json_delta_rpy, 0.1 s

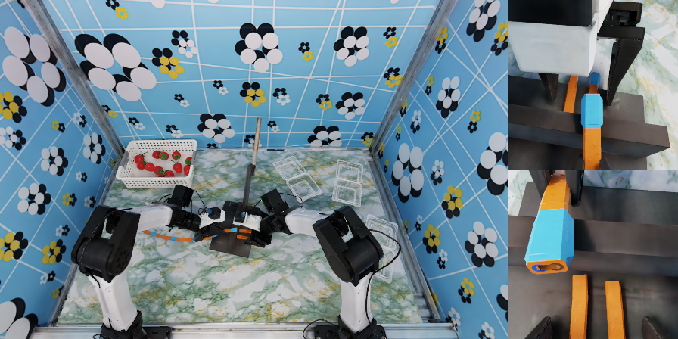R 322 -16 23, 9 63 -77, 99 -14 0, 64. L 315 72 61, -6 -86 -51, -100 6 2, 11. Camera -91 -39 909, 62 0 -78, 0 -100 -1

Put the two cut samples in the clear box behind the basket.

{"right": {"rotation": {"roll": -0.1, "pitch": 0.1, "yaw": 0.0}, "grip": 0.61}, "left": {"grip": 0.06}}
